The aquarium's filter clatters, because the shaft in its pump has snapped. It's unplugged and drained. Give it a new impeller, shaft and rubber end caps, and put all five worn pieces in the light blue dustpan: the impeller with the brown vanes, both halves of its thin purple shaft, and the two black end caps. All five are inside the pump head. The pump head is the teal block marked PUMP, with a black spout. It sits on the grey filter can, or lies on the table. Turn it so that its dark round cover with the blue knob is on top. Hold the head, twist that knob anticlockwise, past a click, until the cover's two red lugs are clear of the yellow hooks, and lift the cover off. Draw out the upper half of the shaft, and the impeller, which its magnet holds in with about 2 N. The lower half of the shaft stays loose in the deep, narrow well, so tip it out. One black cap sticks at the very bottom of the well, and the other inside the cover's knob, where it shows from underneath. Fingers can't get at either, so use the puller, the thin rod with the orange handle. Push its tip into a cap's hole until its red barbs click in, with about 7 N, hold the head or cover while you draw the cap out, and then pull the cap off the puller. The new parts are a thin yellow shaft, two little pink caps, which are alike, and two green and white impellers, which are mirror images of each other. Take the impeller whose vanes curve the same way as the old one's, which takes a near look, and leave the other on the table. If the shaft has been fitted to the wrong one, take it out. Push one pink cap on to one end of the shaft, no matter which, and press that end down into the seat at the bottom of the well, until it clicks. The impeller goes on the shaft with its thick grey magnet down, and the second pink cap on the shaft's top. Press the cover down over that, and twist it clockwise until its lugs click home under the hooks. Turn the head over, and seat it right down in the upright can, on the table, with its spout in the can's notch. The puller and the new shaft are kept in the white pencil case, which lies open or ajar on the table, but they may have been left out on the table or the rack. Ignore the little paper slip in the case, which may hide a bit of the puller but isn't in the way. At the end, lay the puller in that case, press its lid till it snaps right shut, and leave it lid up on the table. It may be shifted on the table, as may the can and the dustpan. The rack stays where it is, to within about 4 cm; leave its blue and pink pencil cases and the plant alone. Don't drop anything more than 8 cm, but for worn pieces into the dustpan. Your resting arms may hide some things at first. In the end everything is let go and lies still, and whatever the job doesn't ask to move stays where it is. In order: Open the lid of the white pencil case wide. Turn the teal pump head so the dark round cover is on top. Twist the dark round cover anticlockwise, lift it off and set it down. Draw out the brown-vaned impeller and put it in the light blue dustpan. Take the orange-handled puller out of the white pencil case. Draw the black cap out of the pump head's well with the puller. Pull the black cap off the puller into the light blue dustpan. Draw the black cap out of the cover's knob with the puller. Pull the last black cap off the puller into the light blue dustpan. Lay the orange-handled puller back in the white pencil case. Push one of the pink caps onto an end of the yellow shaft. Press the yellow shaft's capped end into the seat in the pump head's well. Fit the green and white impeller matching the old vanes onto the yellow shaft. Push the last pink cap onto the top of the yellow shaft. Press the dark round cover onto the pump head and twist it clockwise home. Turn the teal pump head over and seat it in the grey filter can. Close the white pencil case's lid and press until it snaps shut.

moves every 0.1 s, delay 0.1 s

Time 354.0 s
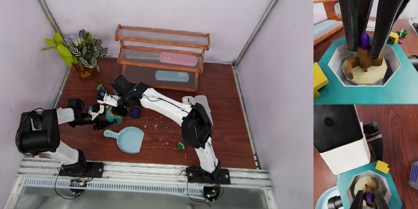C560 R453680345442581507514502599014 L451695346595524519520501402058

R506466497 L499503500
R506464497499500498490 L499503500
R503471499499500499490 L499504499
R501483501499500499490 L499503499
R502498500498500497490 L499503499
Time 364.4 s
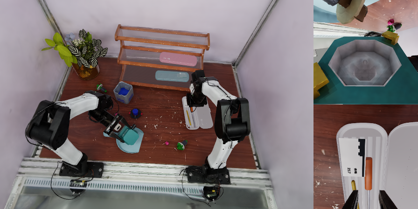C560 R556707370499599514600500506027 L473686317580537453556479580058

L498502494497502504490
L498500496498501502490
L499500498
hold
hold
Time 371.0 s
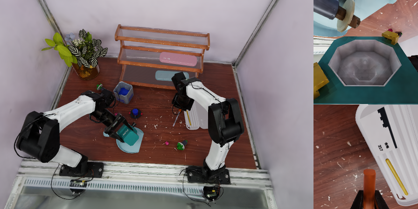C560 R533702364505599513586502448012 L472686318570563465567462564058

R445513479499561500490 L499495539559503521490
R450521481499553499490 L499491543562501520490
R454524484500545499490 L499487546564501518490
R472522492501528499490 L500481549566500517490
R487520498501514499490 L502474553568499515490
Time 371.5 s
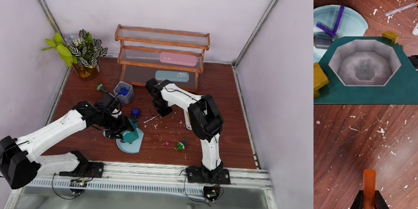C560 R510710358509599507547501412012 L472686320551586503583449524058

R499517502501506499490 L506466555570500513490
R502518503501503499490 L508458556572500510490
R505519500500502497490 L510450554573500507490
R507519497499502496490 L512443552574500505490
R507514498499502496490 L512439547571499502490
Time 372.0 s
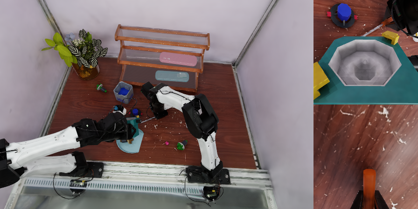C560 R509715358509599507543502410012 L474687326543577548590466475058

R506510498499502497490 L512436543568498500490
R506508499500501497517 L509438538559496496490
R506507499499501497517 L507440533551495494490
R506507498499501497514 L504446527538493491490
R506507498499501497500 L502451522529492489490
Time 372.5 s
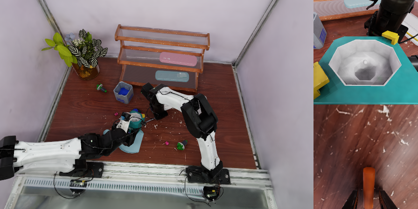C560 R509716358509599507543502410028 L477687332546550573586497448058

R508501495498501496500 L501452519522490486490
R509494493497501495500 L501454518518489485490
R506478494498498497500 L500455517515489485490
R502465496499496498500 L500456516514489485490
R494458504504486502500 L499457515513489485490
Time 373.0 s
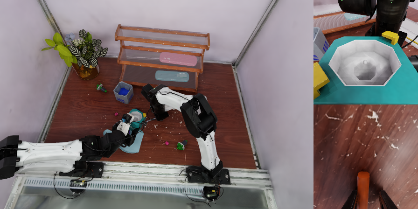C560 R511715356514599504543498410028 L478686333547545576585501447058

R490456510508476505500 L499457515513489485490
R490462510512462507500 L499459515512489485490
R488469511515451508500 L499462513511490486490
R490479508516444508500 L500467511509492487490
R488484509517441508500 L500473509507494489490
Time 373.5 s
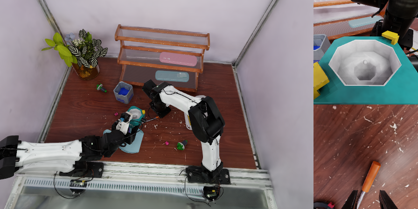C560 R510706357505599516574508433028 L477680335545536581588500452058

R487485509517440509500 L501479507505495492490
R485483509517439510500 L501486504503497494490
R485482510518438511500 L502491502501499496490
R484482508518438512500 L502498500
R484482506518437512500 L501501499
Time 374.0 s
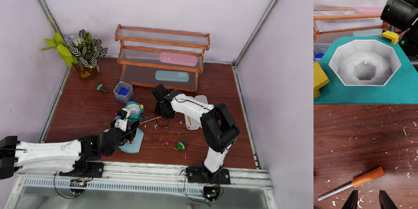C560 R512708356485596524599516496028 L477675337544529585589495456058

R484482504518437513500 L501502499
R484482502518437513500 L501502499
R485482500518436514500 L501502499
R486482498517436514500 L501502499
R488483497517436514500 L501502499
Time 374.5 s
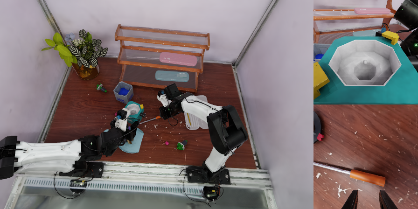C560 R514708356461591515572520567028 L478675337544529585589495455058

R489486494516437514500 L501502499
R490488493514437513500 L500502500
R491488493513438513500 L500502500
R492487492513438513500 L500502500
R494488492512442513500
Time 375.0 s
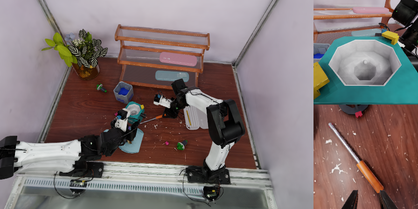C560 R515708357450587498517512598028 L478675336545529584589494454058

R495488492510445513500
R495489493507454512500
R494489495506462511500
R493489495503475509500
R492488497501484508500
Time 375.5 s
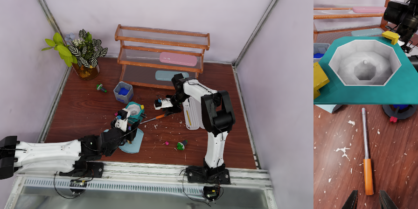C560 R516708358452585481465501594028 L478675336545530584589494454058

R492488497500491508500
R492489497499495507500
R492490496498497507500
R492490496497498506500
R492490496497499506500
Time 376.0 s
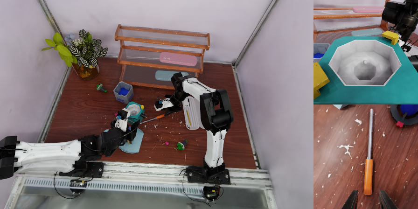C560 R516708359452585479459499591028 L478675336545530584589494454058

R492490497497499506500
R493491497498499505500
R495493498499499504500
R497496498
R499498499
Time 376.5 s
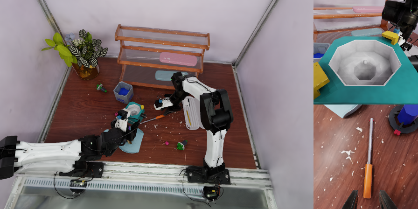C560 R514706358448582477458499591028 L478675336545530584589495454058

hold
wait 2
R499502503501502500500
R497504504502503500500
R494508503502505499500
R491512501501506499500
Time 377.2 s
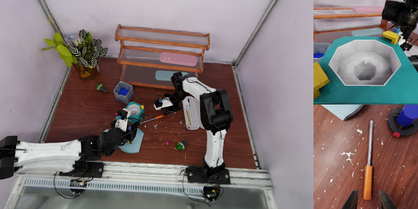C560 R513706359447582478459498591028 L478675336545530584589495454058

R492515498500506499500
R491515497501505499500
R493516498501503499500
R494516499
R495517500
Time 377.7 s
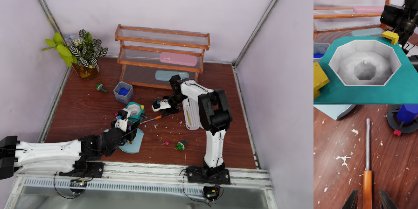C560 R511710358446582480463499593028 L478675336545530584589495454058

R497520498
R498522497
R498522497
R498519497
R498517496500500498500
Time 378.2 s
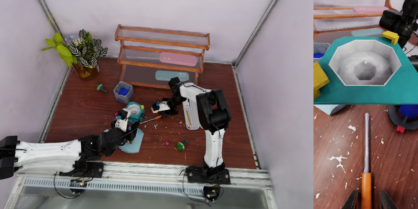C560 R511715357446582480464499593028 L478675336545530584589495454058

R499513496
R499510497
R500509497499501498472
R500509497499501498472
R500509497499501498488
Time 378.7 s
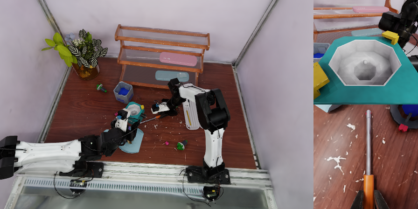C560 R510716357446582480464499593012 L478675336545530584589495454058

R500509497500501498489
R500509497500500498489
R502503495499500497490
R504498493498499496490
R505487493498499496490
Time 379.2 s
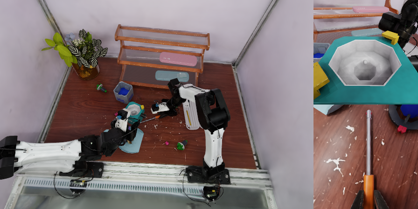C560 R510716357445581480465499594012 L478675336545530584589495454058

R505477493498499496490
R504473497500499497490
R501470503503500499490
R500472505505500500490
R499475505505500501490
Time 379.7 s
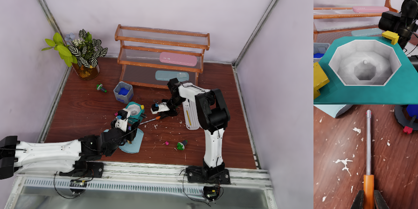C560 R511713355448582477464503593012 L478675336545530584589495454058

R499479505504500501490
R499481505504500501490
R499481505504500501490
R499482505504500501490
R499483505504500501490
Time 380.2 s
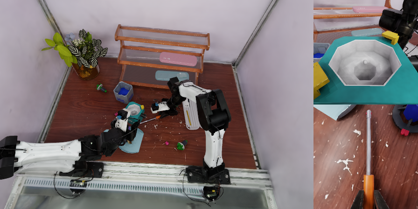C560 R510710356448582479464501593012 L478675336545530584589495454058

R500488503
R501495501
hold
R501503499
R500502500
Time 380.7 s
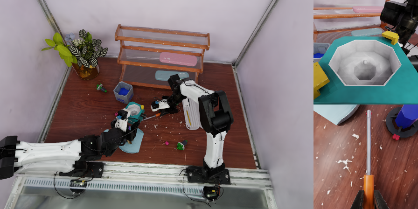C560 R510708357447583480464499593012 L478675336545530584589495454058

R500502500
R500502500
R500502500
R500502500
R500502500
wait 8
R506494487497505497490 L480504494504499522490
R511485474494511494490 L460508488508499544490
R516471455492516491490 L447506481512499556490
R516456447493519491490 L441506478514500561490
R515451441492522490490 L439512478515499561490
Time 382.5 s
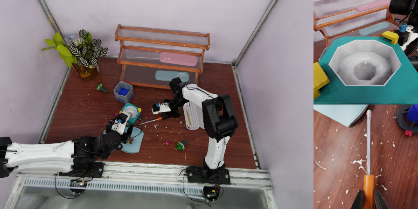C560 R514700343450585483477506597012 L468673330534534587582534454058

R515454438490525488490 L437517479515499560490
R511459438488528486490 L439521480515498556490
R507461439487531485490 L441521483515498551490
R498462442487534484490 L448522485516499548490
R492463446487536484490 L452521487517500546490
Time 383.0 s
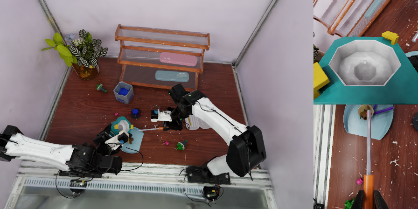C560 R513683321456589488503515599012 L456682320520539590549575456058

R477463454489534486490 L468507494516501533490
R463461464493533488490 L481496500513502523490
R460471480497524493490 L486489505509501514490
R462486494498515497490 L489487505508501514490
R471502506499510498490 L488487506508501515490
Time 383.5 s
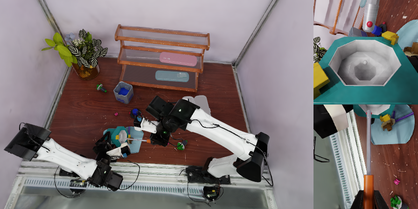C560 R498671305464593488530524592012 L455687316515536592534586461058

R474505510501505499490 L486488507508501515490
R477500509503502502490 L483489507508501516490
R480496508503501503490 L482490507509501516490
R485494508503501504490 L482490507509502516490
R488493507503501504490 L482489508508501516490
